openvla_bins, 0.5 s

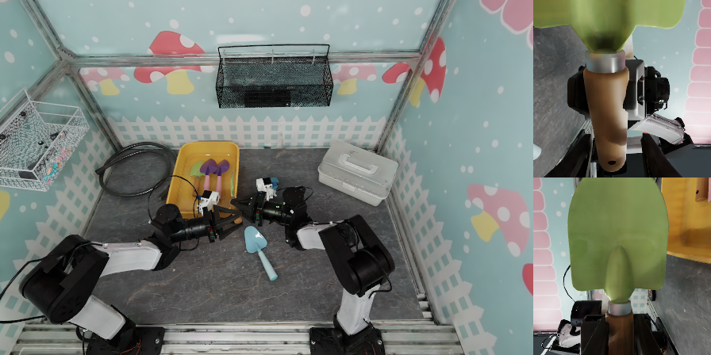R -92 81 829, -97 -18 15, 1 63 77, 22. L -85 120 790, 97 -18 15, 1 -63 -78, 45. Camera 887, 0 -62 -78

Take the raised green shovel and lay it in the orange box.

128 129 129 127 129 128 0 127 129 128 128 127 128 0
